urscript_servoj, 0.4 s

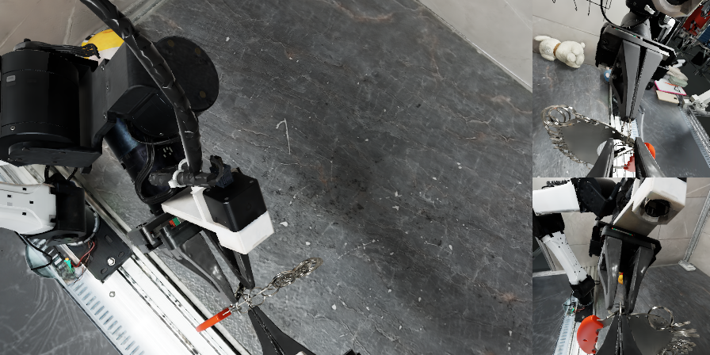R joints 52 48 51 -13 -28 -5, 125 -17 355, 16 98 -15, 99 -16 0, 1. L joints -37 65 71 -44 59 15, 132 26 346, -21 -92 -32, -94 10 33, 21. Camera 145 -2 750, 19 18 -97, 70 -71 0
servoj([0.9092, 0.8371, 0.8837, -0.2204, -0.4911, -0.0807]) # right
rq_move(252) # right
servoj([-0.6535, 1.1329, 1.2319, -0.7761, 1.0314, 0.2635]) # left
rq_move(198) # left

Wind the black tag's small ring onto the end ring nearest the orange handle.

servoj([0.9102, 0.8368, 0.8845, -0.2226, -0.4888, -0.0798]) # right
rq_move(255) # right
servoj([-0.6561, 1.1287, 1.2056, -0.7515, 1.0327, 0.2520]) # left
rq_move(207) # left
